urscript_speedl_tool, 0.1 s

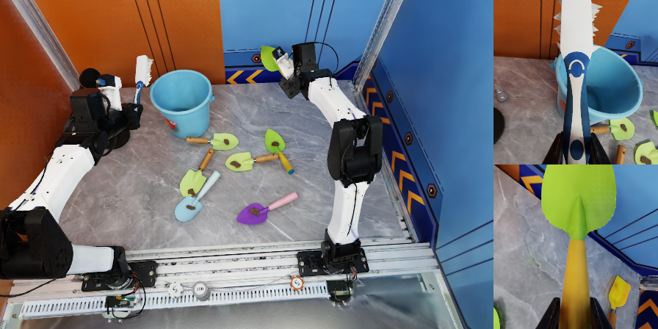R 151 675 754, -8 66 75, 79 -42 45, 23. L -321 630 584, 23 45 86, 96 -26 -12, 22. Camera 878, 0 85 53, 100 0 0

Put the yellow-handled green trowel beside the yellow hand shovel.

speedl(in_tool([-0.077, 0.056, 0.032, 0.03, -0.14, 0.36]), a=5) # right
rq_move(255) # right
speedl(in_tool([0.000, 0.000, 0.000, 0.00, 0.00, 0.00]), a=5) # left
rq_move(255) # left
